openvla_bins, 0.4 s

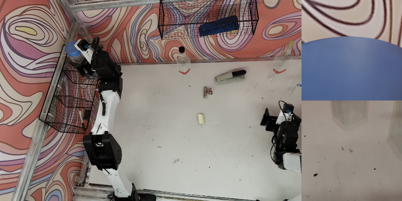R 556 52 961, 29 -67 68, 95 13 -28, 93. L -296 -187 910, -86 -40 32, 49 -80 33, 93. Camera 1064, -21 -44 -88

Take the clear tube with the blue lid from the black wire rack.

128 128 128 128 128 128 255 128 128 128 129 128 128 254
